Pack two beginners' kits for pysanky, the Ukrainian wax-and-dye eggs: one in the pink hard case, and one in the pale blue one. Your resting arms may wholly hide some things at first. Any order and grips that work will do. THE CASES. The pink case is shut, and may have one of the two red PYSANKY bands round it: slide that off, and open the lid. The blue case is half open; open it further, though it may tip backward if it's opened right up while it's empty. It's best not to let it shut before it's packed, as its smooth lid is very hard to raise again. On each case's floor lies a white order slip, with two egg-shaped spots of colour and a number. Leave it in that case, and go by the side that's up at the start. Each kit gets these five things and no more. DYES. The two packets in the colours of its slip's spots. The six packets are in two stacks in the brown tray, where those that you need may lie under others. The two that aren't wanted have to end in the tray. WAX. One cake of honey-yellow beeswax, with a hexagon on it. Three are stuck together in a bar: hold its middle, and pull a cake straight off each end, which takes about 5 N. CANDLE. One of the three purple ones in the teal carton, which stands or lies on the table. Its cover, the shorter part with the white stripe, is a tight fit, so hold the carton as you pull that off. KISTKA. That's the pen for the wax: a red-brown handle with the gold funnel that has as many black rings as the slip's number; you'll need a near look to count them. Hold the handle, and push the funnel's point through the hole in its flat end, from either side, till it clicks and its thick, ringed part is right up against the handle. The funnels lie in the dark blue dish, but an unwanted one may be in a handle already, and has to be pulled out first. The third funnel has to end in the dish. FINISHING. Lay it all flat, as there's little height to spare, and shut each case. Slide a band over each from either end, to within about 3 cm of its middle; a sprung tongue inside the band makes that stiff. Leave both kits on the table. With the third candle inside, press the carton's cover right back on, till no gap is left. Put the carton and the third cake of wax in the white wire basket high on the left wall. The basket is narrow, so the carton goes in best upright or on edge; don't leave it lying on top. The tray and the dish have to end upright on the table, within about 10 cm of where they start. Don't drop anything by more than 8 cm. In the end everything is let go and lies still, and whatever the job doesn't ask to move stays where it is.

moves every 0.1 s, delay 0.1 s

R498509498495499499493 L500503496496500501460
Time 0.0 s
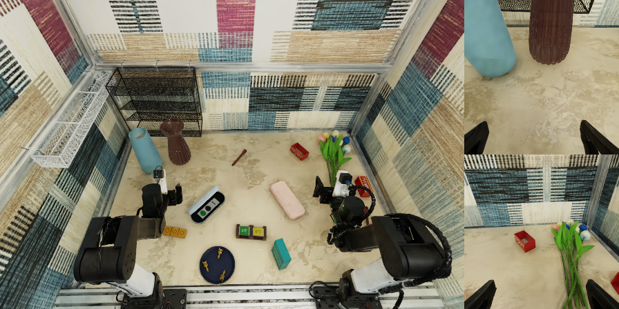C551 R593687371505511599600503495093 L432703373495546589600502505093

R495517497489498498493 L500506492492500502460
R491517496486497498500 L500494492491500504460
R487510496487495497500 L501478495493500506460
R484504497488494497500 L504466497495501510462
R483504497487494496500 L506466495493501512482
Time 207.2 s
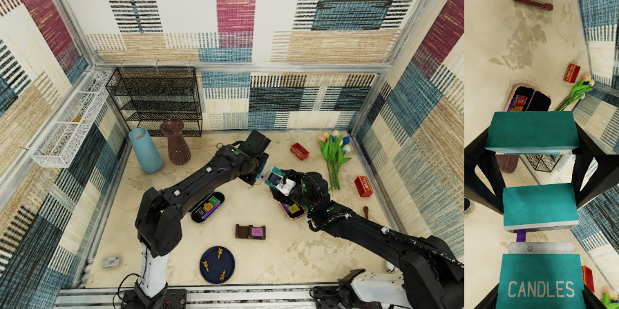C551 R539680365453542578554444563070 L522674373531581550546441567069

L521513496493514496500
L518513498492515496500
L515512501492513496500
L516512498494511497500
L518513494496508498500
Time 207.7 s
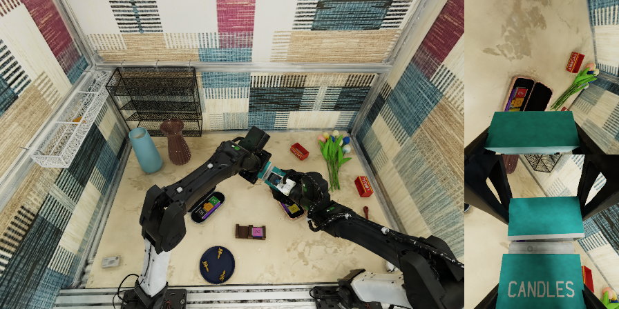C551 R539680366453542578554444563070 L525675373539582542550443565069

L519514492497506499500
L521514489497506499500
L523515487497506499500
L524515486497506499500
L524515486496506499500
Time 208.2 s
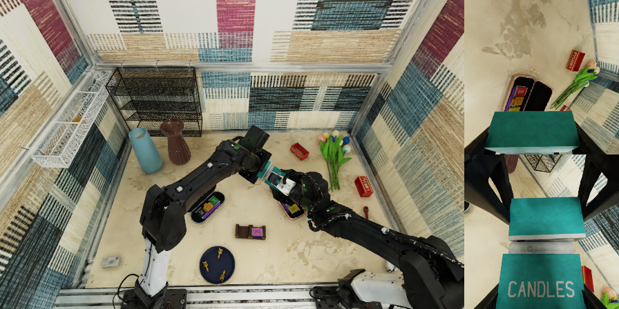C551 R540680366453542578554444563070 L525675373539582541551443565069

L523515486496507499500
L521515487496507498500
L519514488495508498500
L517514490495508498500
L514513492495507498500
L512512493495507498500
L511512494495507498500
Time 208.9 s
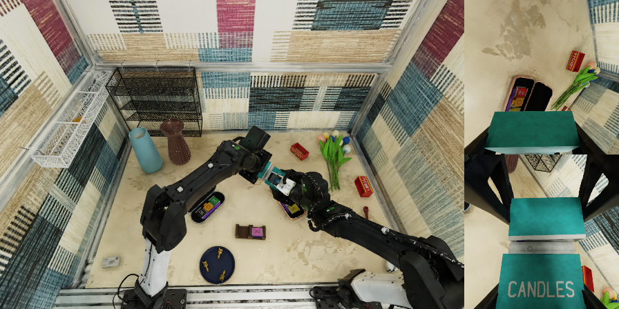C551 R540680366453542578554444563070 L525675373538582542552443564069

L509511495496506498500
L509511495496506498500
L509511495496505499500
L510511495496505499500
L510511495497505499500
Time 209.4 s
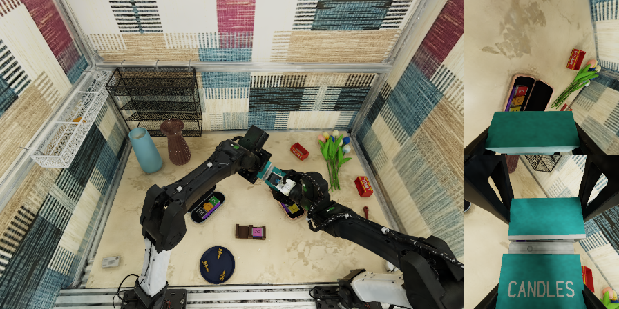C551 R539680365453542578554444563070 L525675373540582540552443564069

L510511495497505499500
L509511495497505499500
L509511496497504499500
L509511496497504499500
L508509496497503499500
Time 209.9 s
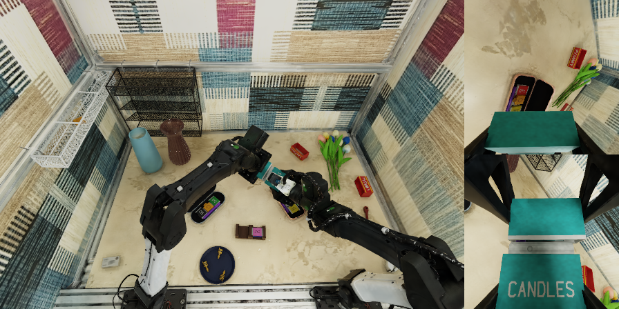C551 R540680365454543577554445564070 L526676373541583539553444564069

R499497501 L507506497498502499500
R498494502502500502500 L505503497
R498493502503500502500 L504501498
R497493502503500502500 L504501498
R497493502503500502500 L503501498
R497493502503499502500 L503500498
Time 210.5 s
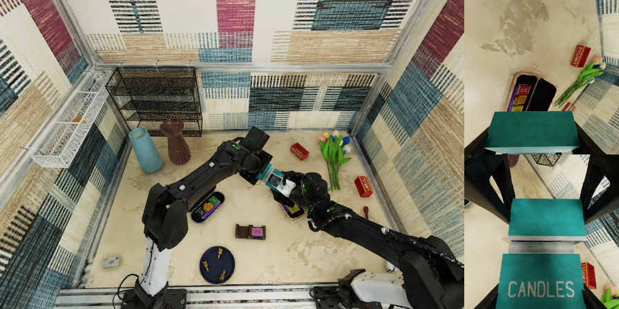C551 R540682365455545577554445564070 L527677373541583537554445564069

R497492502503499503500 L503500498
R497493502502499502500 L502500497
R497493502502499502500 L499499500500498500500
R497493502502499502500 L496499502501496501500
R497493502502499502500 L492497503503493502500
R497493502502499502500 L488496504504490503500
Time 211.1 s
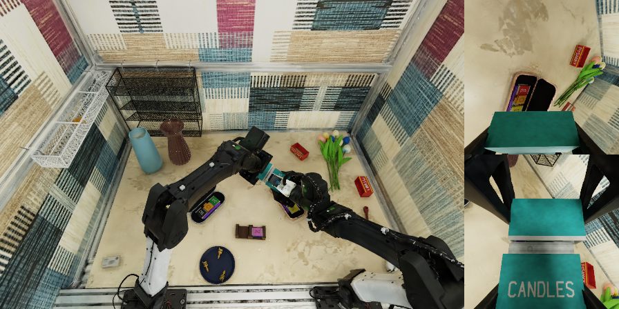C551 R541682365455545577554445564070 L527677373541583537554445564069

R497493501502499502500 L487496504504490503500
R497491501502499502500 L484492505505490503500
R497490501503499502500 L482489505506489503500
R498494500 L478486508507488504500
R498495500 L475486509507488506500
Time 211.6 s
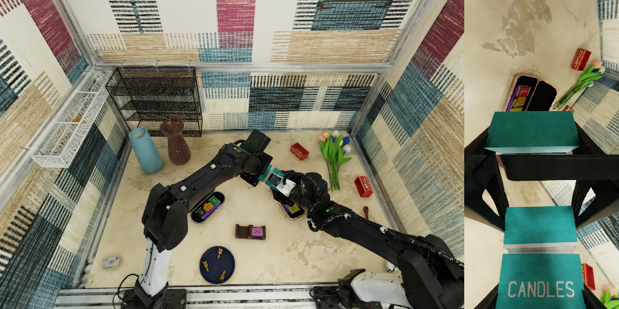C551 R540681366454544578554445563070 L527679372540583539550444566069

R499496499 L474487509507487506500
R499497499 L473488509507488507500
R499498499 L473488509507489506500
L474488510507490506500
L475488510506491506500
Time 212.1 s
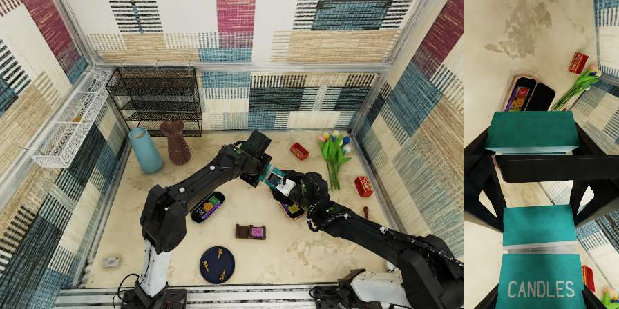C551 R540681366453542578554444563070 L526678372538583542547444568069

L476488510506491506500
L476489510506491506500
L476489510506491506500
L477490510506492506500
R502505499 L480494509505493506500
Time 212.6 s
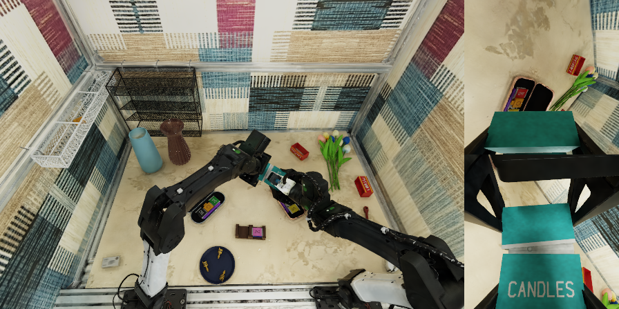C551 R539679366453541578555444562070 L525676372537582544546443568069

R503509498497501499500 L483498508504494506500
R503510498497501499500 L488500507503495504500
R503510498497501499500 L492498506502497502500
R503511498497501498500 L496496505
R503510498497501498500 L498497504
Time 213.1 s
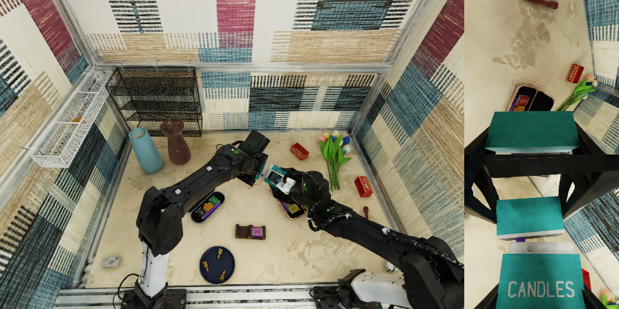C551 R539678366453540578555444562070 L521676373530582548546443568069

R503510498497501498500 L499497503
R503510498497500498500 L500497502
R502509498 L501497501
R502508498 L502497501
R502508499 L503497500
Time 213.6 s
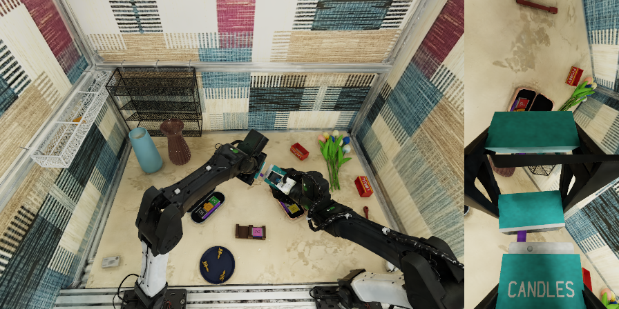C551 R539678366453541578555444562070 L520676374529582549545443569069

R502507499 L503497500
R501505500 L503497500
R501503500 L502497500
L503497500
L502497500
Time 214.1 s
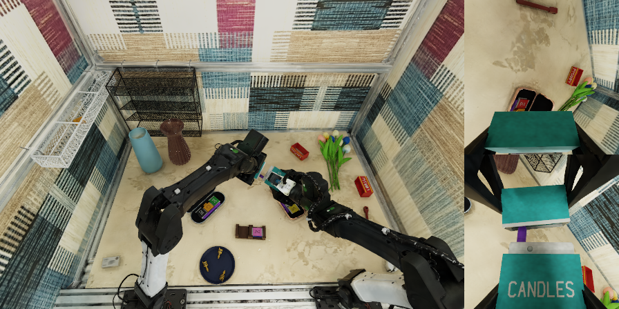C551 R539680365453542578555445563070 L520676374529582549545443569069

L502497500
L502498500
L502499499
hold
hold
